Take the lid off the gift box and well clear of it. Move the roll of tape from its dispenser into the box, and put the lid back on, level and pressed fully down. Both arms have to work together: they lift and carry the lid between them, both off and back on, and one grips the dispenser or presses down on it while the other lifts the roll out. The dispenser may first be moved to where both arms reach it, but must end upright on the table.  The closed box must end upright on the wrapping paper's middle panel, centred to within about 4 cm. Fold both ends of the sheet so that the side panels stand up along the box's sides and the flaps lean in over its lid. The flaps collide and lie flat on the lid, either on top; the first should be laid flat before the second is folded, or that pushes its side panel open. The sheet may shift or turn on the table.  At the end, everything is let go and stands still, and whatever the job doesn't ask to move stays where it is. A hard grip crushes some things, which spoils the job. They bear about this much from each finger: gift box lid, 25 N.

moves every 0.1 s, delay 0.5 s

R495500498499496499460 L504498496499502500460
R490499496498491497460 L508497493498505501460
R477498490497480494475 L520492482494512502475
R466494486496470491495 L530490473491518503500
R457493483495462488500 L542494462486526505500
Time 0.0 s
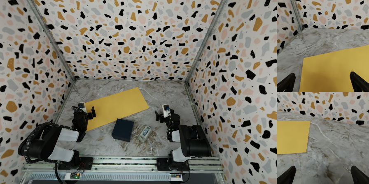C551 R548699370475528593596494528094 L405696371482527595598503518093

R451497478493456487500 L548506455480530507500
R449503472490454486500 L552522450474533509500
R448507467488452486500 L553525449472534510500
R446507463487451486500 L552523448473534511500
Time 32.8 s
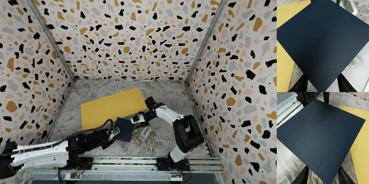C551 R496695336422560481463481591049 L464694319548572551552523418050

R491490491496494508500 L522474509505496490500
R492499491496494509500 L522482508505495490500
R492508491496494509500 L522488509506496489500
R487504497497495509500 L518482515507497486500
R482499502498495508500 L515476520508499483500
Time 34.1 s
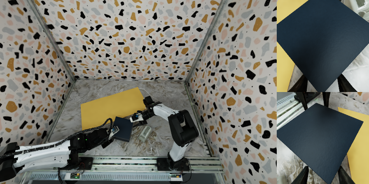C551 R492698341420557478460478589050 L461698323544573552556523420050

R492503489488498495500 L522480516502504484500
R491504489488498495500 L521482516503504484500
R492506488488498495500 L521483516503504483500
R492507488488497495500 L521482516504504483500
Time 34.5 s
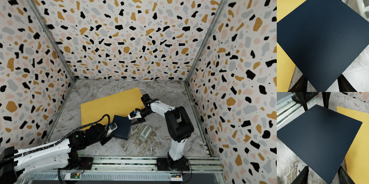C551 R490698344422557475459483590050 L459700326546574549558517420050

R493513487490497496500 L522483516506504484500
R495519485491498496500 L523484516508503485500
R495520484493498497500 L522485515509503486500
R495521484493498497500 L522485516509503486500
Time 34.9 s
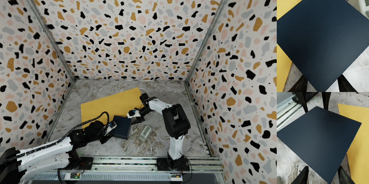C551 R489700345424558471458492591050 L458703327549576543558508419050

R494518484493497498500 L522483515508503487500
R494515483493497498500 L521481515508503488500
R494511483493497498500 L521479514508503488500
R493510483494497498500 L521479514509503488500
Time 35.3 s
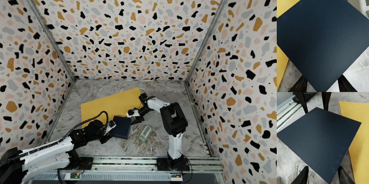C551 R489702346426559468458497591050 L458705328552575540559503419050

R493510483494497498500 L520478514509503488500
R493510483494497498500 L520478514509503489500
R493510483494497498500 L520478514509503489500
R493510483494497498500 L520478514509503489500
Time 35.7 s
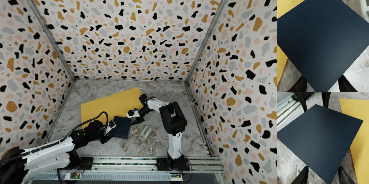C551 R489704346426559468459498591050 L458706328553574540559502419051

R496511487496498497500 L515485510506503492511
R499513491497499495500 L511493506503502495511
R503511497499500495500 L505496501502502497507
R508509503501501495500 L499498496500502499500
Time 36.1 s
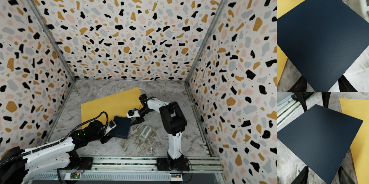C551 R489704346426559468459498591050 L458707328554574540559501419051

R513509506500501495500 L494498492
R517510510500501495500 L489499489
R518510510500500495500 L487502489499500500500
R517508510501500495500 L486505489
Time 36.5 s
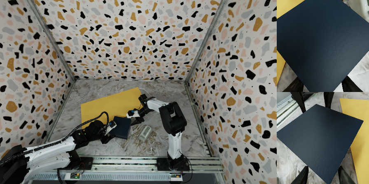C551 R489705346426559468458498591050 L459707328554574540559501419061

R513511507502495492500 L488512491498491502500
R510516506504491489500 L489518491498483501500
R505523504504488486500 L493521494498478500500
R504527498504488485500 L495519501500475499500
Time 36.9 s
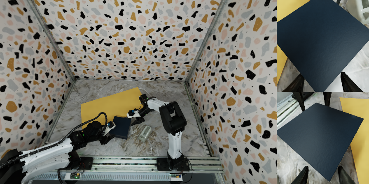C551 R490705347426559467459498591050 L458705327556572541558501419062

R503524494503489486500 L496510510502476497500
R505519494502491488500 L497505513503479497500
R508513498502495490500 L497499513504485496500
R509510500501497492500 L499495511504490496500
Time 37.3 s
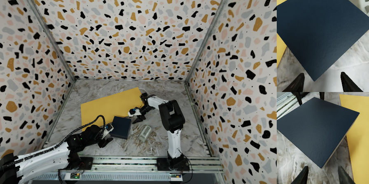C551 R492707350429561466455497589050 L455709322553574542562500422062

R509509499501498493500 L499495508503494498500
R508508499500499493500 L499497505503496499500
R508508499500499494500 L499498504502498500500
R508507499500499494500 L499498504
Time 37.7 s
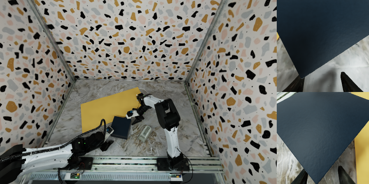C551 R490711350437567461446498584050 L454715321544575549575499434062

R506506499500499495500 L499499503
R505505500500499496500 L499499502
R503502500
hold
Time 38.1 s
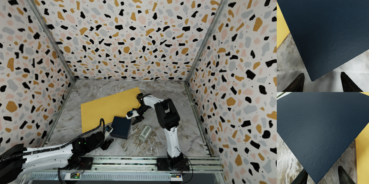C551 R491712350438569461446498584050 L454714323543573553578498438062

hold
hold
hold
R497501498500502501500 L505500502500499500500
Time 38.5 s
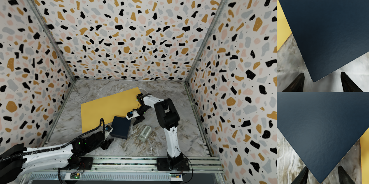C551 R492714349442571461445501583050 L454714323543573554579499439062

R494503495500503501500 L510499505500498500500
R490504491500504501500 L516497509
R486503488500504501500 L521493513501497498500
R484498491501504502500 L524489514502497495500
R483492495503504503500 L525487514503498494500
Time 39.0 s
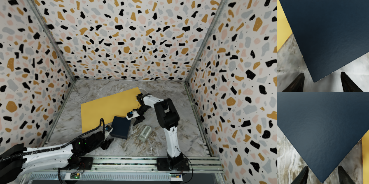C551 R493714349443572460444502583050 L454714323543573554579499439062

R485490498503504503500 L520490511502499495500
R488491497502503503500 L516492509502499496500
R489491494500502503500 L516486510503499493500
R491490491498500504500 L518481510505499491500
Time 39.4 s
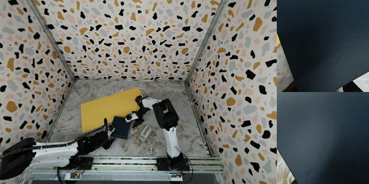C551 R491718346444572459445504583050 L456716325538576553580502440062

R491486489497499506500 L521472511506499487500
R490482486496499507500 L524463512508499484500
R490477486496498508500 L526458514509499482500
R489473486496498509500 L527454515509499481500
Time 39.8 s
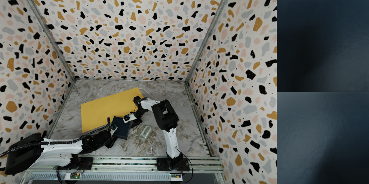C551 R488718346443573463447502585050 L460717326538576553580502440062

R488469486496498509500 L526454515509499482500
R488466486496498510500 L525452514509498483500
R488457486496498510500 L524444514508499484500
R488450486496498510500 L523437514508498485500
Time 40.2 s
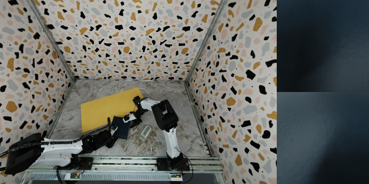C551 R487718346443573463447502585050 L461716326539575553580501440062

R488442486496498510500 L522430513507498486500
R487439485496498510500 L521428512507499486500
R486438490495502509500 L515427520507503487500
R484438495495506509500 L510428527508508487500
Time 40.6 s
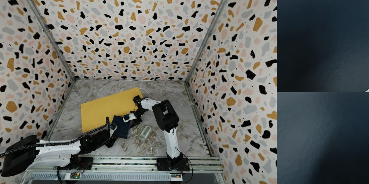C551 R487716346443573463448502585050 L461713326542573554580499440062

R481453504496512509500 L505442541508516489500
R479467508496516509500 L502457549509523491500
R477478509495518509500 L500470552509528492500
R475482509494518508500 L500474551511532494500
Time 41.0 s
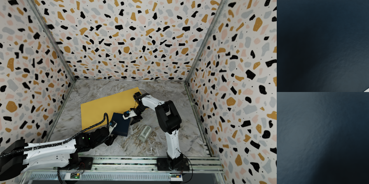C551 R488705347442573464448501585050 L461702327542572555580500440062

R472481509495518508500 L502473549511534492500
R468478512498518509500 L504470547511535490500
R467477513500518509500 L504471545511535489500
R465476515501518509500 L505473543510535489500
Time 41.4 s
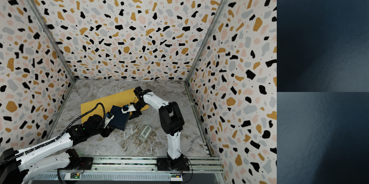C551 R485696354436573475460497591050 L456695337547574549575496433062

R464480517500518509500 L505473543509534488500
R463484519500518509500 L505473543508533487500
R460480521501518510500 L505474541507532486500
R457478523503518511500 L505476538505531485500
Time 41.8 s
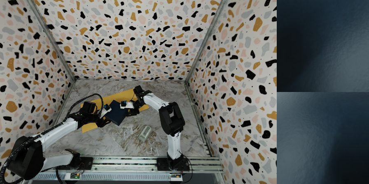C551 R482697361432573487481499598050 L449698352555576534559493420062

R455478525503518512500 L506478535503530485500
R453475528505519513500 L507479531501529485500
R453478529506518513500 L509485526498527485500
R453480530507518514500 L510491520496525485500
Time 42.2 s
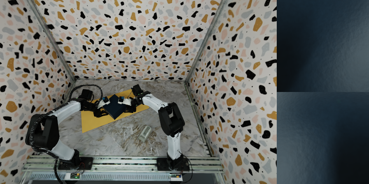C551 R478696370432574504504499600050 L444697368562576519537493408062

R460492522507512513500 L515506503493519485500
R467503514507506513500 L518518487491513485500
R472503509508501513500 L521519477490508485500
R474502509510499513500 L522517479491505486500
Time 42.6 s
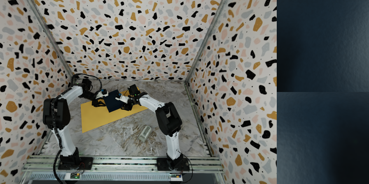C551 R473698377436575519528500596050 L439696386565575507514497401062

R475493509511498513500 L521512484492503486500
R475487510511498513500 L520507488494502487500
R475479510511498513500 L520501489494501487500
R475475510511497513500 L520496489494501487500
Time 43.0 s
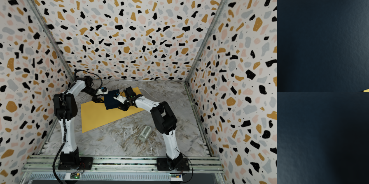C551 R468705381441576526541501591050 L436702394566575497497499400062

R475474509511497513500 L520494488493501487500
R475474508511497513500 L520493488493501487500
R475474508511497513500 L520493487492501487500
R475474508510497512500 L520493487492501487500
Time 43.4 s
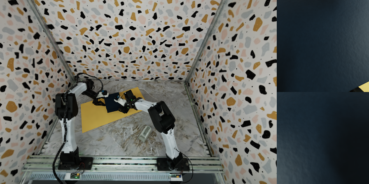C551 R468712380441576526542502591050 L437708392567574494494497400062

R476473508510496512500 L519492487492500488500
R476472509511496512500 L519491488493500488500
R476472509511496512500 L519490488493500488500
R476472510511496512500 L519489489493500488500
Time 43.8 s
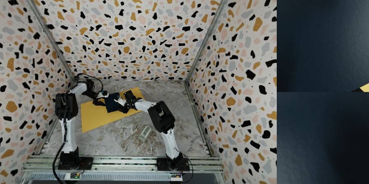C551 R468712381441576527543501590050 L437709393567574495494498400062

R476471510511497512500 L519489489493500488500
R476471510511497512500 L519489489493500488500
R475470513511495513500 L517489491494499489500
R473469515512494513500 L514490492494498489500
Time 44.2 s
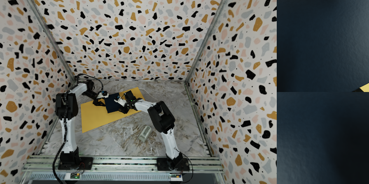C551 R468713380441576527543502590050 L437710392568573494494497400062

R474474519512493513500 L513493493495497489500
R474477523512492513500 L511495495496495489500
R477483521511493512500 L512500495496496489500
R480487517510494512500 L515503495495497489500
R481485515510495512500 L516499495495498490500
R481484514510496512500 L516498495495498490500
